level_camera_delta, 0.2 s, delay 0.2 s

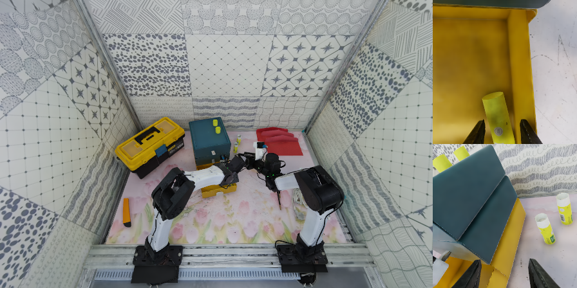R 148 769 554, -65 19 74, 71 48 50, 46. L 68 848 458, 12 89 45, 97 -20 14, 33. Camera 901, 0 77 63, 100 0 0

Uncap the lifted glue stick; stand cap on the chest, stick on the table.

R500500500500500500499 L494520509501499498501
